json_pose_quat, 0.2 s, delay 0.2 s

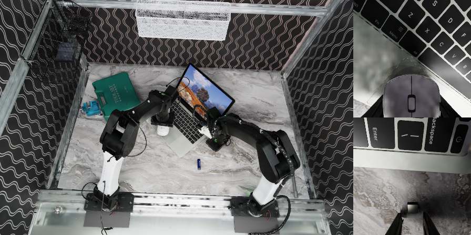R 266 -150 16, -1 0 -100, 73 -69 -1, 27. L 365 99 27, 4 -3 -100, -11 -99 2, 57. Camera -110 44 989, 47 -1 -88, 3 -100 2
{"right": {"position": [0.266, -0.150, 0.016], "rotation": [0.004, -0.919, -0.395, 0.006], "gripper": 0.027}, "left": {"position": [0.365, 0.099, 0.027], "rotation": [0.013, 0.998, -0.054, 0.021], "gripper": 0.057}}

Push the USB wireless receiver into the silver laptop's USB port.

{"right": {"position": [0.267, -0.149, 0.013], "rotation": [0.001, -0.915, -0.404, 0.005]}, "left": {"position": [0.346, 0.106, 0.005], "rotation": [-0.001, 0.998, -0.058, -0.022], "gripper": 0.047}}
